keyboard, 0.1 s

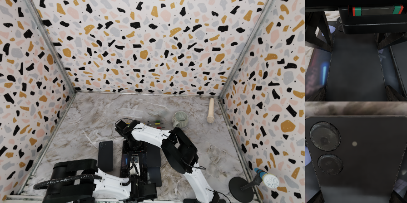R -73 813 354, -1 100 1, 100 0 5, 80. L -69 808 275, -5 54 84, 100 1 5, 78. Camera 831, 2 74 68, 100 -3 0

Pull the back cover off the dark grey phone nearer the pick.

R> x19 L> a1 f1 j1 x9
